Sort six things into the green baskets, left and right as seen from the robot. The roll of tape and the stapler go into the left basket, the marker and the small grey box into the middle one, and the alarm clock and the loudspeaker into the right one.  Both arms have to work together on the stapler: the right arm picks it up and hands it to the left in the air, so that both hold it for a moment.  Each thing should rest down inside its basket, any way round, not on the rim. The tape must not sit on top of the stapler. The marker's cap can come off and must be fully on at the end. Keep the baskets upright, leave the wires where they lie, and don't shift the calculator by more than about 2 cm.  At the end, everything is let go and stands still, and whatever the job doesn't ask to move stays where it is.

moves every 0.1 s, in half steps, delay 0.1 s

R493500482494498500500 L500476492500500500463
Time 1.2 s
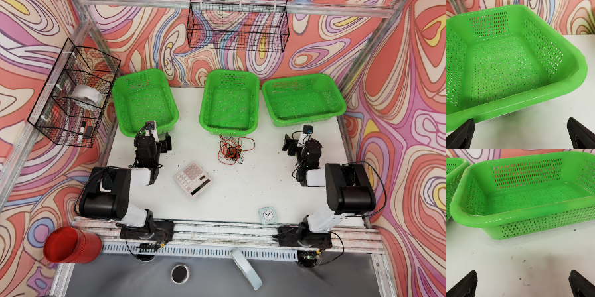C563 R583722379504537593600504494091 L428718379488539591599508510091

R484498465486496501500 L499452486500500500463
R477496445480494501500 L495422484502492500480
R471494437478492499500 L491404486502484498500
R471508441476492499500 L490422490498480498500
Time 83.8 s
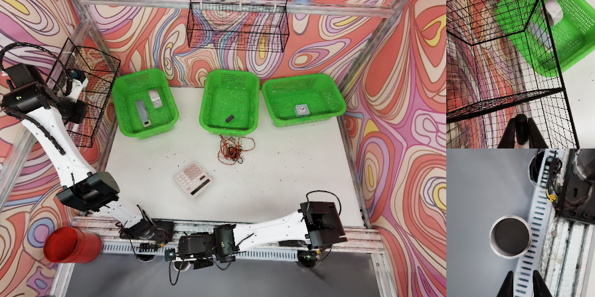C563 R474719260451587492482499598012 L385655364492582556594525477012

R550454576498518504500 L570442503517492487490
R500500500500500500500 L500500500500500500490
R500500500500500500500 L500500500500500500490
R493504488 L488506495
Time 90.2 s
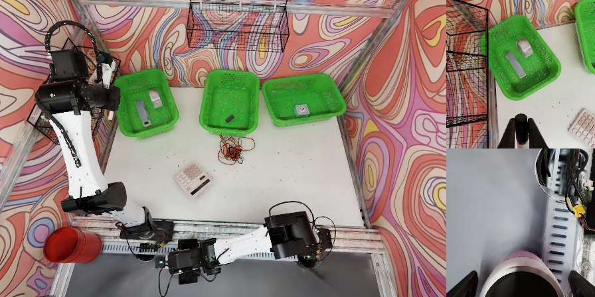C563 R463737253450587495490500600089 L415645369497576565598515487011

R510514500
R508510498
R502504498
hold
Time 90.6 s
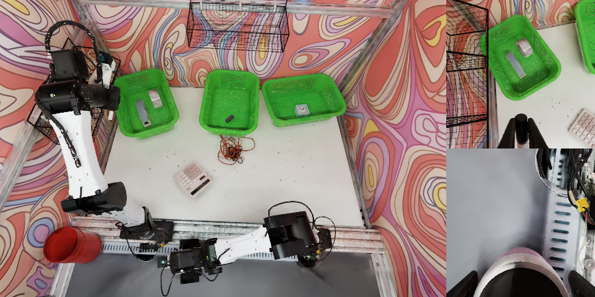C563 R464739253451587496490499600089 L415645369497576565598515487011

hold
hold
hold
R502502498500498498460
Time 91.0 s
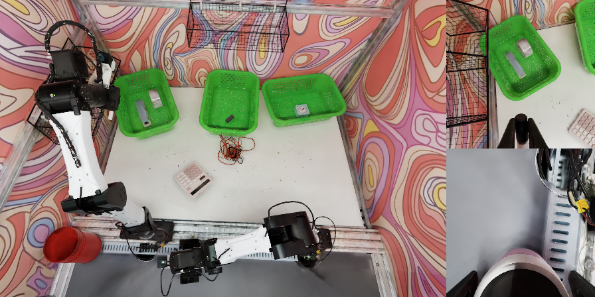C563 R464739253451587496490499600089 L415644369497576565598515487011

R502502498500498498460
R502500498500498498460
R502500500502500498460
R502500500502500498460
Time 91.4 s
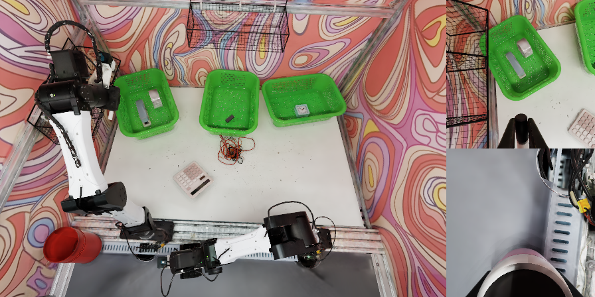C563 R464739253451587495490500599059 L415644369497576565598515487011

R502500500502500498460
hold
hold
hold
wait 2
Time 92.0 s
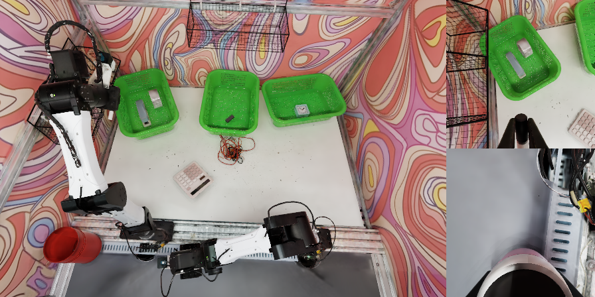C563 R464739253451587495490499599059 L415644369497576565598515487011

hold
hold
hold
R500470502 L508506504500498498490
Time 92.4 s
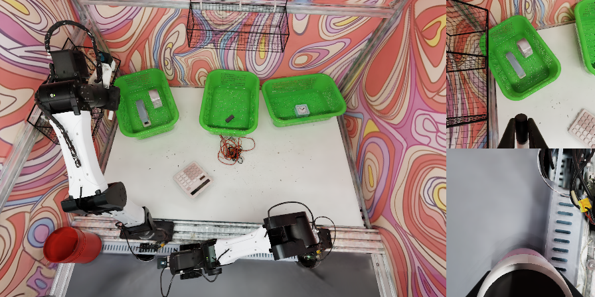C563 R465739253451587496489499599059 L415644369497576565598515487011

R500440502 L516510507
R498442502 L514510507
R499420512498502508490 L521518513498494498490
R499400522497506512490 L523520517500492498490
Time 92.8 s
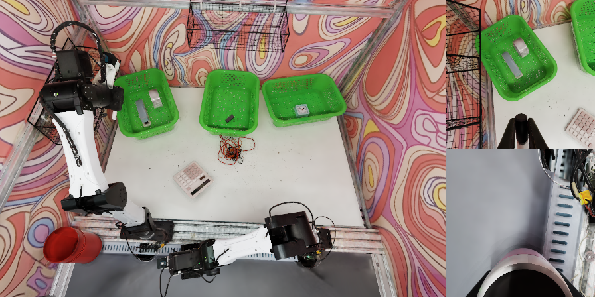C563 R467738253457590497489498599059 L417646370499577564598514485011

R506384542495510518490 L531524523500490496490
R509380556495514522490 L531524523500488496490
R515390569495518522490 L529518523504486496490
R530418577497520516490 L529520525504486496490
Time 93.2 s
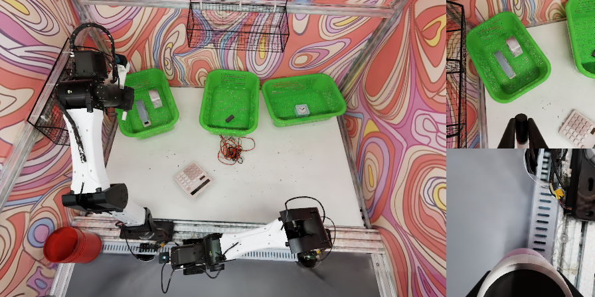C563 R470727258455589498493499600059 L424650372501579562598511485011

R542440578498520510490 L529524525504486496490
R544448578498520510490 L527518525504486496490
R542448578499520512490 L527518525504486496490
R540444578499520516490 L527520527504486496490
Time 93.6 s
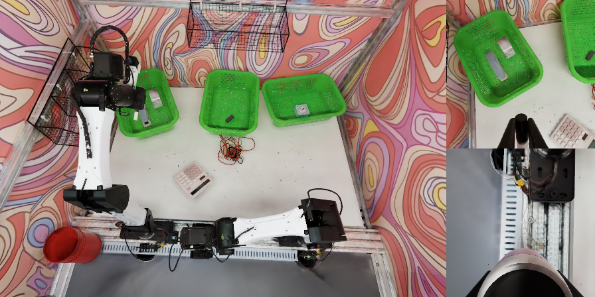C563 R477721270455589502503499600059 L431654375502579561599508486011

R538444578499520516490 L527528529502486496490
R538448578499518516490 L529534531500486496490
R538450578499518516490 L530534533500486496490
R539454574499516514490 L530536533500486496490
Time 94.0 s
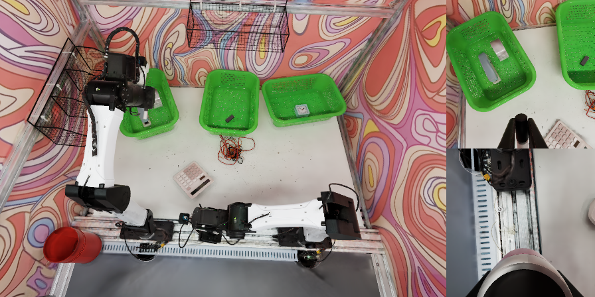C563 R484716283454588508514499599059 L437657378503579562599505489011

R541456572499516514490 L527536531500486496490
R541458572499516516490 L527536531500486498490
R541460572499516516490 L527534531500486498490
R541460572501516516490 L529536531500486498490
